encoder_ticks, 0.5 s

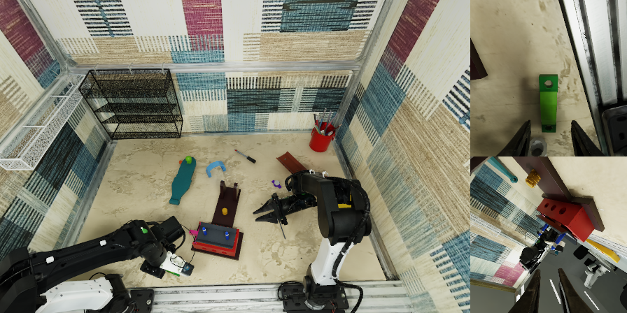R joints 2 103 56 -69 -71 21, 230 -141 124, -17 94 -29, -73 -32 -60, 22. L joints -51 69 36 -57 0 61, 101 175 50, -2 -1 -100, -93 37 1, 45. Camera -122 -65 881, 63 0 -77, -3 -100 -2
2066,3225,2681,1262,1242,2292,22,1464,2829,2457,1399,2053,2737,45

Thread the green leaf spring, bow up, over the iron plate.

2066,3225,2681,1262,1242,2292,22,1466,2825,2453,1402,2045,2741,44
